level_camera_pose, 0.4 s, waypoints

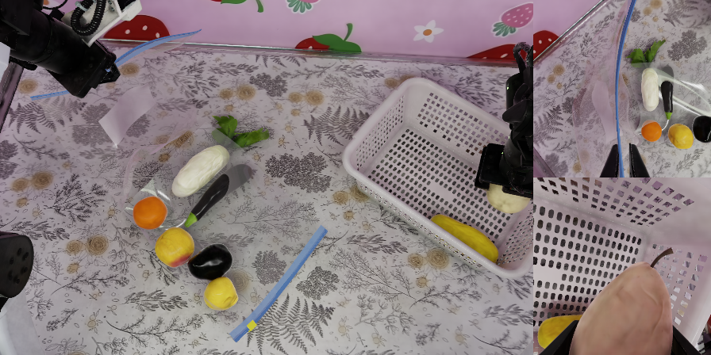R 418 719 371, 29 95 7, 90 -25 -37, 65. L -205 528 447, 31 87 39, 72 5 -69, 8. Camera 839, 2 88 48, 100 -2 0
R605680343529595507590475463065 L449632362531587539572505431008

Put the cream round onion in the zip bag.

R602668342529595506589475462023 L449632362531587539572505431000
